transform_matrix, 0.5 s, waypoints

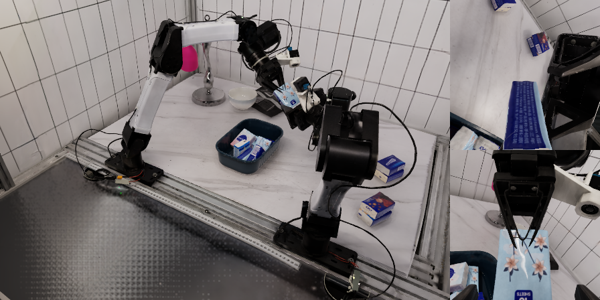R 296 -105 233, 56 83 -4, 77 -49 41, 75. L 323 -49 237, -22 -79 -57, -60 -35 72, 17. Camera -589 -391 718, 69 41 -59, 52 -86 1
right matrix: -0.323 0.766 0.556 0.296 0.262 -0.492 0.830 -0.105 0.909 0.414 -0.042 0.233; gripper: 0.075
left matrix: 0.769 -0.600 -0.220 0.323 -0.499 -0.350 -0.793 -0.049 0.398 0.720 -0.569 0.237; gripper: 0.017

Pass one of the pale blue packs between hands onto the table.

right matrix: -0.319 0.768 0.555 0.296 0.264 -0.491 0.830 -0.105 0.910 0.411 -0.046 0.232; gripper: 0.076
left matrix: 0.770 -0.599 -0.221 0.323 -0.500 -0.350 -0.792 -0.049 0.397 0.720 -0.569 0.235; gripper: 0.010
